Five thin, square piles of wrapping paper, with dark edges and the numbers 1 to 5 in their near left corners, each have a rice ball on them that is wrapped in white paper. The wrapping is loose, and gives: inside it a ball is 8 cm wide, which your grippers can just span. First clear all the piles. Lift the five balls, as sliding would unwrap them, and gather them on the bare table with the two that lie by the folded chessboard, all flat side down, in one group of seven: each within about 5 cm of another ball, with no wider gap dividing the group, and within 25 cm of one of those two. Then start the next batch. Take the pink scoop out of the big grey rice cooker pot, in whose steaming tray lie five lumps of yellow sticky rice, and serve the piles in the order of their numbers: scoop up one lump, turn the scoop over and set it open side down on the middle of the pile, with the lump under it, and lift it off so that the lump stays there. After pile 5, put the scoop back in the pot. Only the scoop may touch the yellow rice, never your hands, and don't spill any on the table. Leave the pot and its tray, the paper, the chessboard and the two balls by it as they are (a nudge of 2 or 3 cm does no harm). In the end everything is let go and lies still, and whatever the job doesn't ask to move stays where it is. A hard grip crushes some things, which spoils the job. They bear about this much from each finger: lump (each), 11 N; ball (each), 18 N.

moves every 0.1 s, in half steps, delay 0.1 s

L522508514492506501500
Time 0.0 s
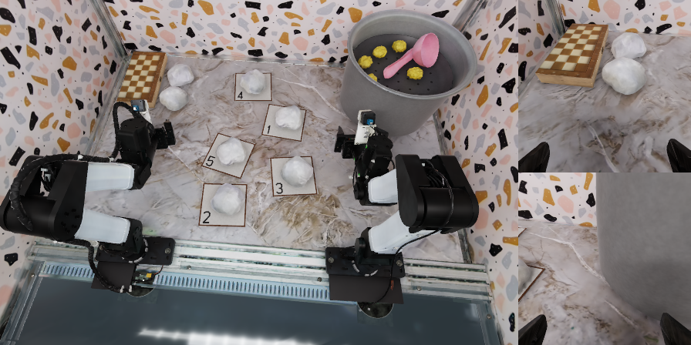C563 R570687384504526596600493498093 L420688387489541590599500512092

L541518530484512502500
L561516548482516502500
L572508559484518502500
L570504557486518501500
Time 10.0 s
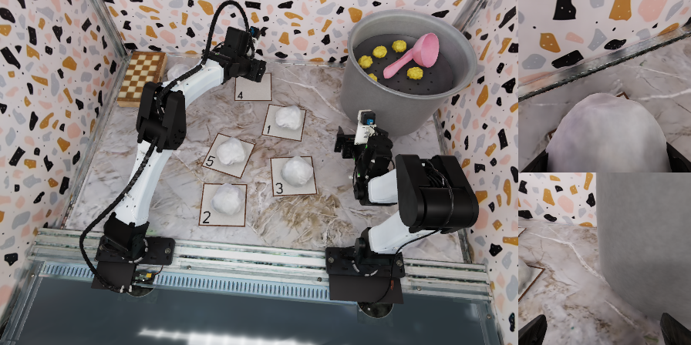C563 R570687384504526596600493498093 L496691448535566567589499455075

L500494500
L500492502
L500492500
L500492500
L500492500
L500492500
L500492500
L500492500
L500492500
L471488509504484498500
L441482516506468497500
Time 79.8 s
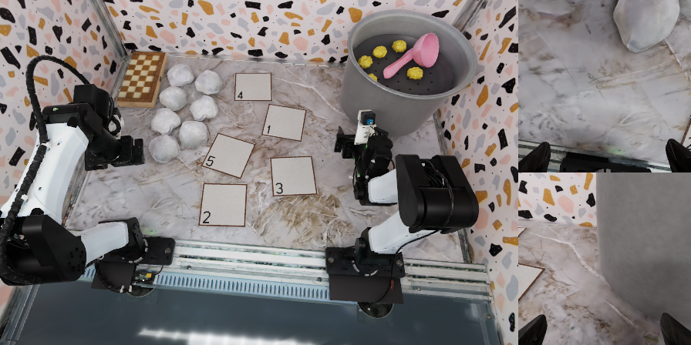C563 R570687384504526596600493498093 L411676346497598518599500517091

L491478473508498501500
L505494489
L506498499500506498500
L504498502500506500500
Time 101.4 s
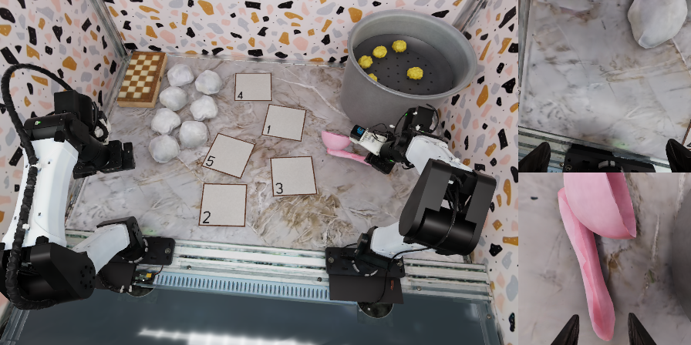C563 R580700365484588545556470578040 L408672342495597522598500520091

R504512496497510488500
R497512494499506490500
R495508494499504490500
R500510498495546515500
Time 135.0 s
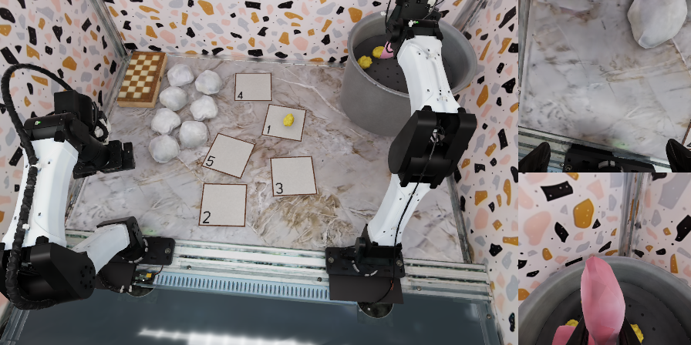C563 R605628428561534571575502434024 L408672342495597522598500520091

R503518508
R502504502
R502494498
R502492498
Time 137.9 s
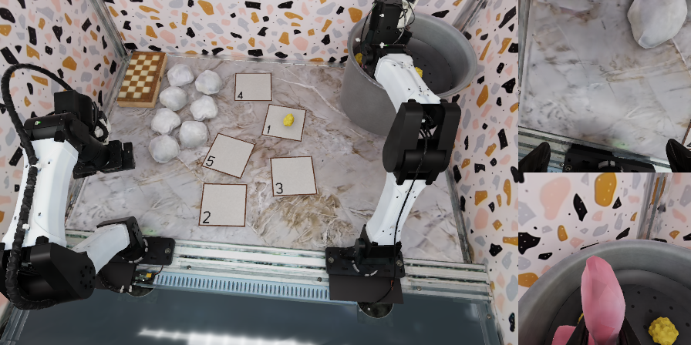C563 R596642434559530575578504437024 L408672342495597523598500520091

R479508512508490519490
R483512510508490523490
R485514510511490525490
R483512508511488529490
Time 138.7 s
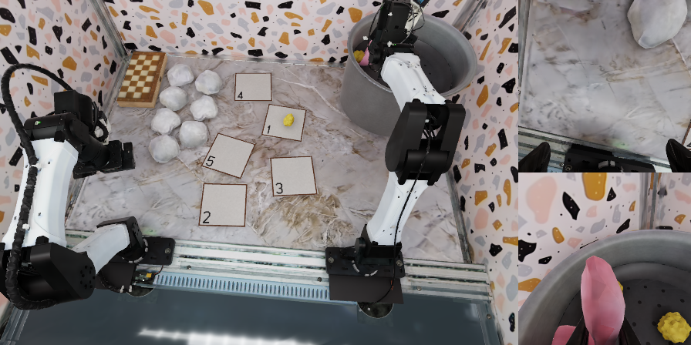C563 R599644434555534576575520437024 L408672342495597523598500520091

R483498496520486536490
R489492493522488538490
R493488493522488538490
R501494492522490542490
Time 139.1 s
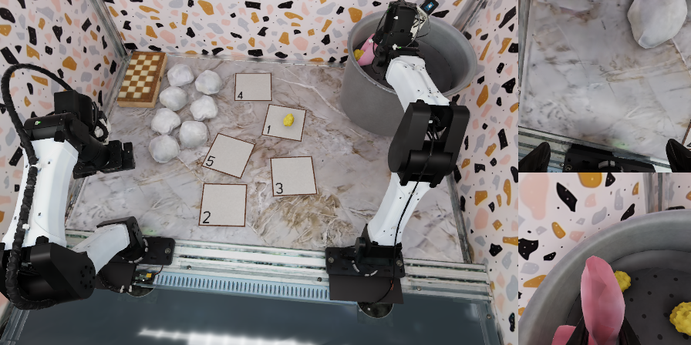C563 R599647434547538580573534440024 L408672342495597523598500520091

R503498492523490544490
R507498487523490548490
R508494483523490550490
R512484479524494554490
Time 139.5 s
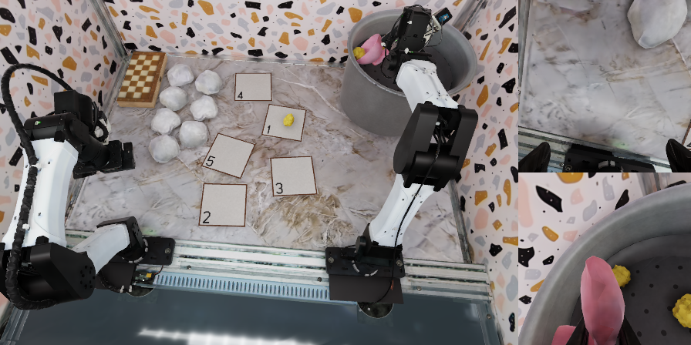C563 R603650432540542582564552443024 L408672342495597523598500520091

R512474477524496556490
R511464475524498556490
R507464471519498552490
R499470474514498543490
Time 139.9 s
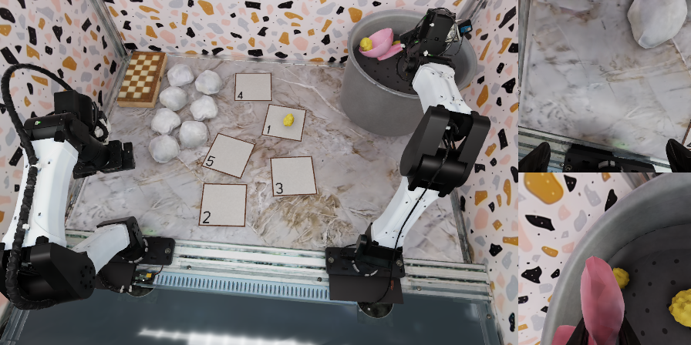C563 R610648429532542585547571447024 L408672342495597523598500520091

R503458474516498535490
R509442471517500528490
R504444478516498520490
R496450484513496513490
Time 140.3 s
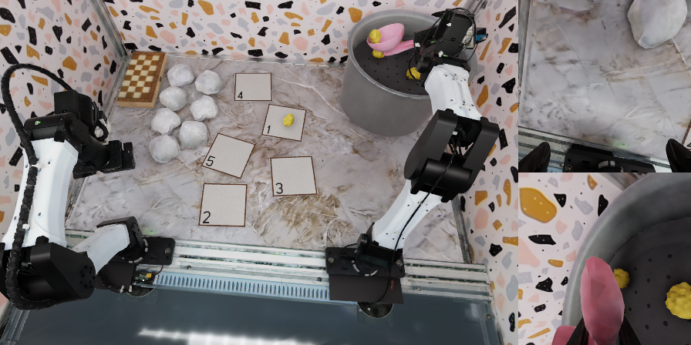C563 R614645425529543586532580449024 L408672342495597523598500520091

R483460494511494507490
R480470498506492503490
R480472498506492503490
R480470498506492501490
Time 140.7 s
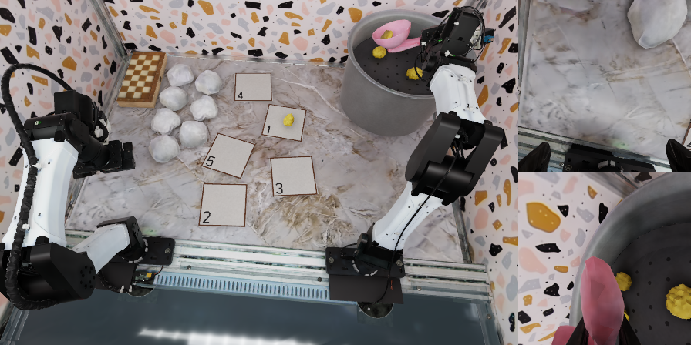C563 R615643424529542586529582450024 L408672342495597523598500520091

R484472498506494501490
R490476497506496499490
R496486498
hold
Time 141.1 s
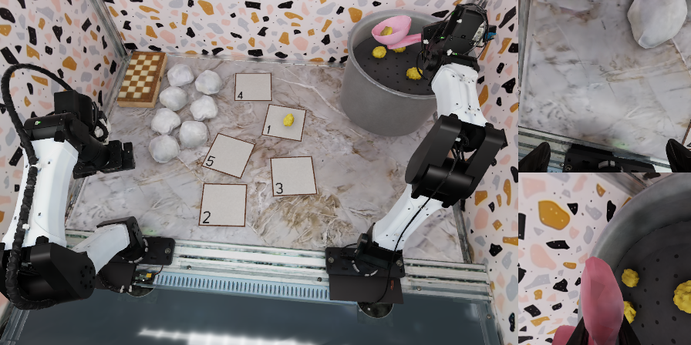C563 R614639424527540588529584453024 L408672342495597523598500520091

R500504502
R500506502
R500506502
R502506502
R502506502
R502506502
R502506502
R502506502
R500508502
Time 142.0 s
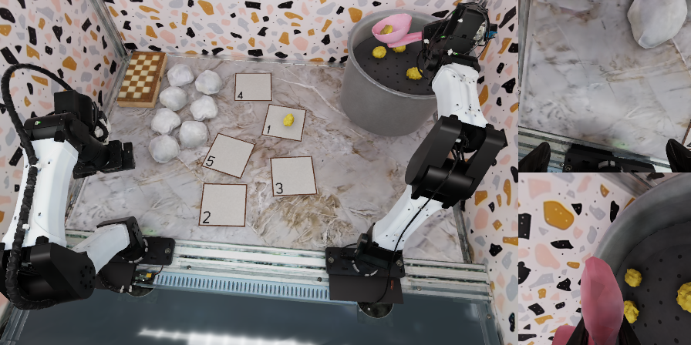C563 R614638424527539588530584454024 L408672342495597523598500520091

R500508500
R500508500
R480504500500490500490
R458500500502480500490
R431494493504468498490
R408480487506460495490
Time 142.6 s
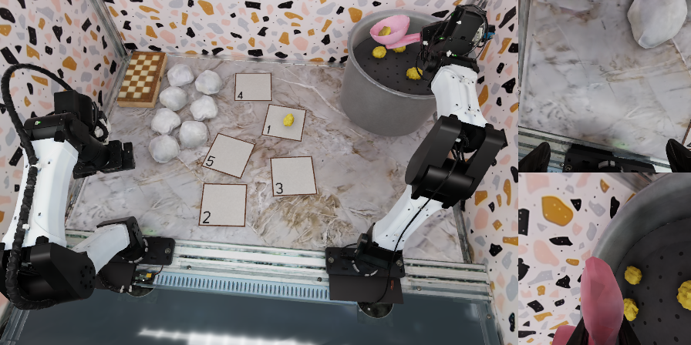C563 R612640424523539589530584455024 L408672342495597523598500520091

R412466485510462495490
R408456483513462493490
R407462479513460493490
R411474479510462495490
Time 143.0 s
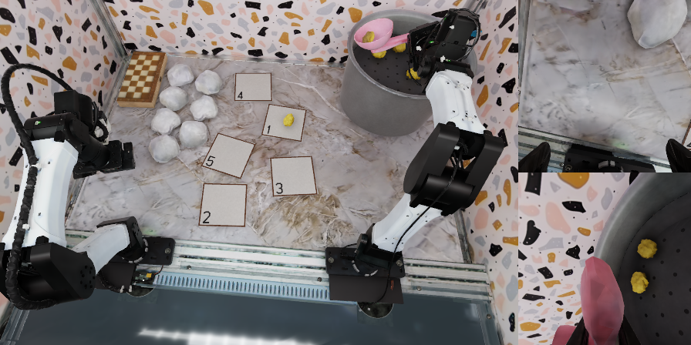C563 R599638422508536593538585463024 L408672342495597523598500520091

R405478478510460495490
R401478476509458493490
R409480477509462493490
R405482476511460493490
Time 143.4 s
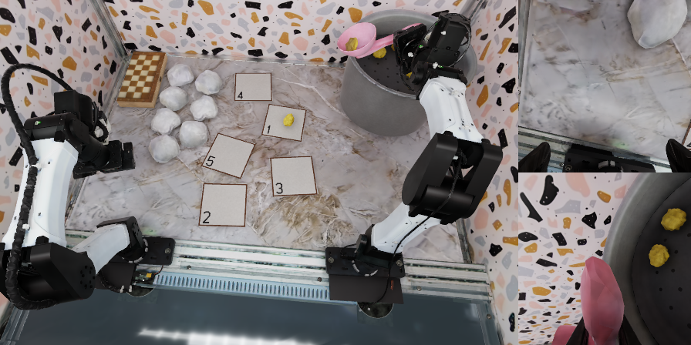C563 R586637419492534594545585473024 L408672342495597523598500520091

R403486474511458493490
R413490475509462493490
R411492473509460493490
R406492469511458493490
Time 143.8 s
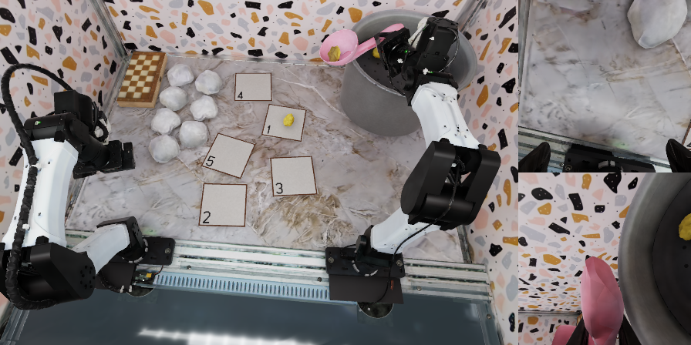C563 R573636416476531592550585485024 L408672342495597523598500520091

R417494470512462495490
R410496469512460495490
R408496467511458493490
R419496470511462493490
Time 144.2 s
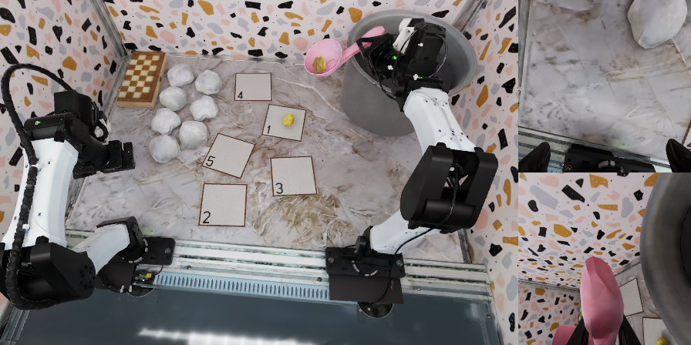C563 R561637412460528587553584497024 L408672342495597523598500520091

R414498467511460493490
R412500463512460495490
R418502464512464495490
R414502463512462495490
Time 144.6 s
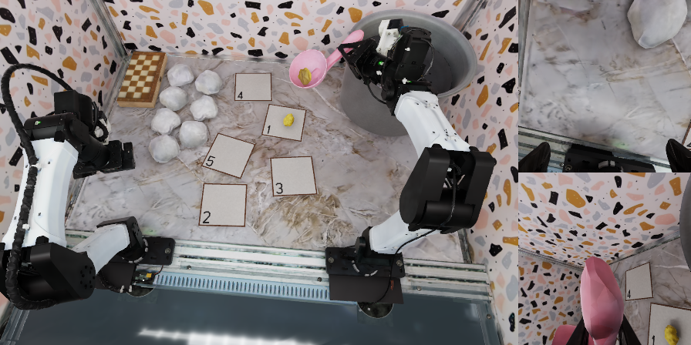C563 R549639408446526580555583510024 L408672342495597523598500520091

R414502461514460495490
R422500464512462495490
R417506460512460495490
R415510458512460495490
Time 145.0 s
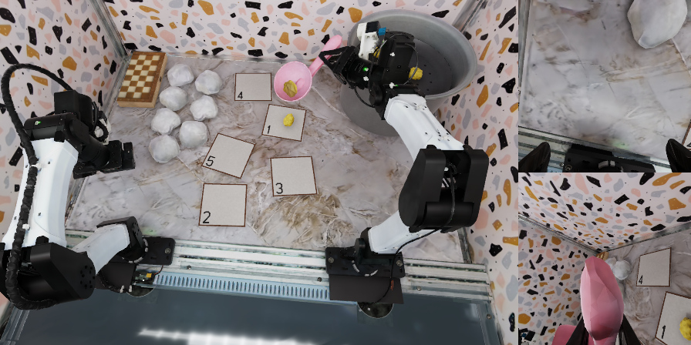C563 R536640404433524570554581523024 L408672342495597523598500520091

R422516462510462497490
R417522460508462497490
R418524462508460497490
R422528466506464495490
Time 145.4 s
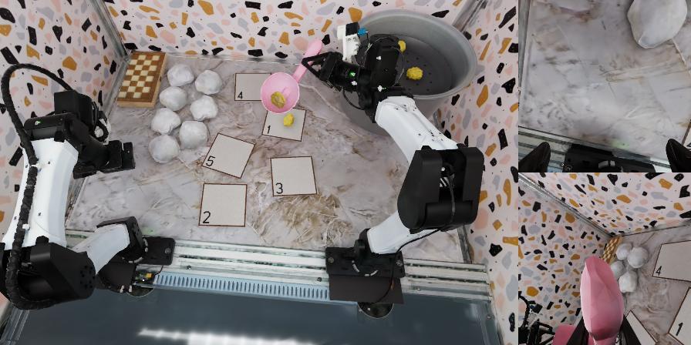C563 R524640398422521559549579537024 L408672342495597523598500520091

R420536464506462495490
R420538462506460495490
R426536463506462497490
R421538460506462497490
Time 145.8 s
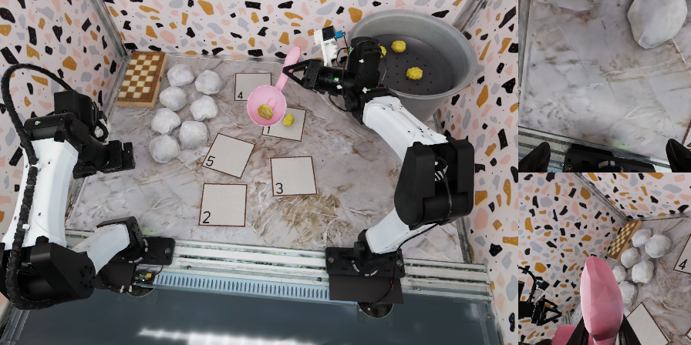C563 R512642393413520545543576549024 L408672342495597523598500520091

R419536458506462497490
R423532460506464497490
R423534458506462497490
R423532458508462497490
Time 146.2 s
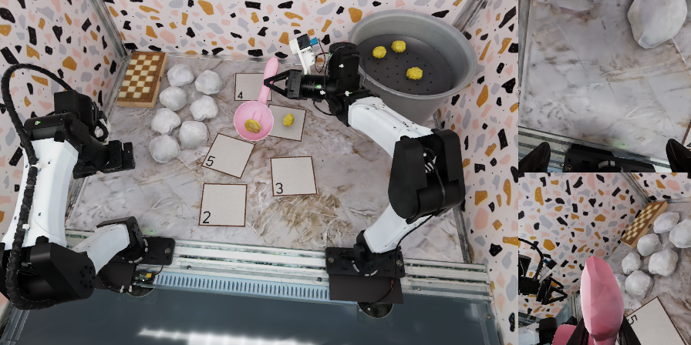C563 R500647387407520530534573559023 L408672342495597523598500520091

R427526459510464499490
R423522458514462501490
R423518456516460502490
R427518459514462503490
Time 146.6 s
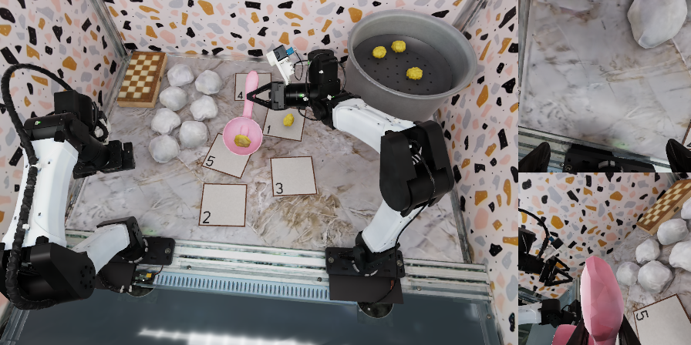C563 R489651380403520515525570567023 L408672342495597523598500520091

R425520457514462503490
R425524453517462504490
R429524457517464504490
R431528453519464506490
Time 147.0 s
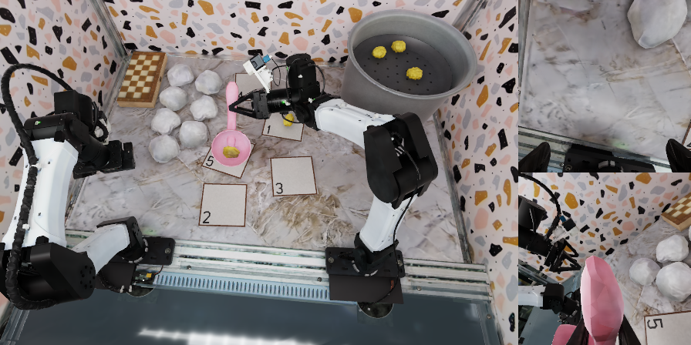C563 R477655373402518499511565575023 L408672342495597523598500520091

R431532453521464506490
R437528456521466508490
R441532456523468510490
R450534461523472510490
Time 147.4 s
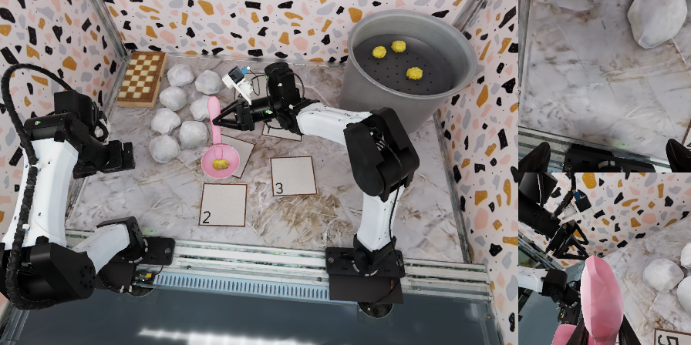C563 R467659366402516485497557582023 L408672342495597523598500520091

R456534464523474510490
R465530471517480508490
R473528477511484505490
R482526482506486503490
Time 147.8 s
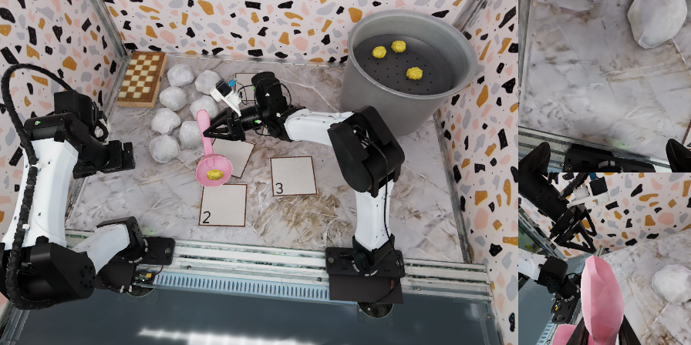C563 R461664361404514477486548587023 L408672342495597523598500520091

R486528483502488500490
R488532483498490498490
R488532483496490498490
R488532481496490498490
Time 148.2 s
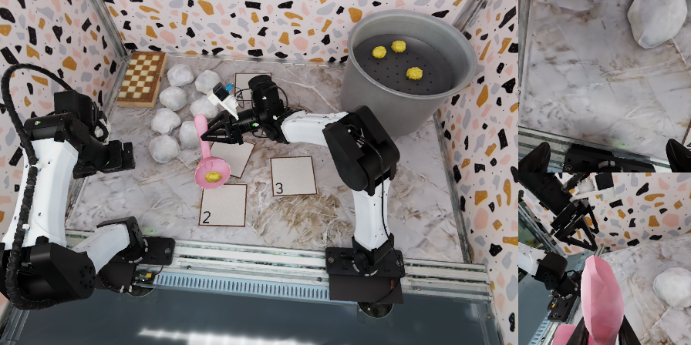C563 R459666360404514475483544588023 L408672342495597523598500520091

R490536481496490496490
R490538481493490495490
R492534483493492495490
R494530484491492495490
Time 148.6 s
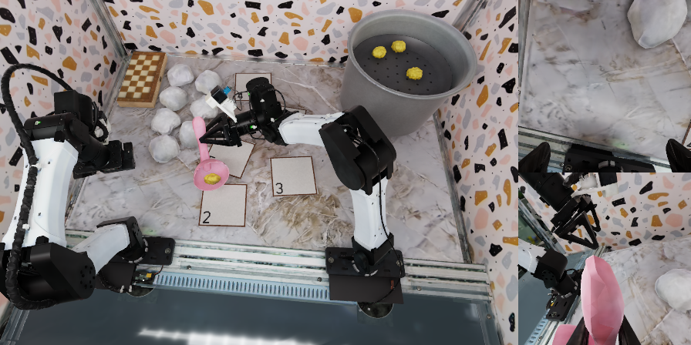C563 R458667359405513473481543588023 L408672342495597523598500520091

R497526486491494495490
R497524486491494495490
R497524488491494495490
R497526488491494495490
R497524488493494495490
R499516492494496497490
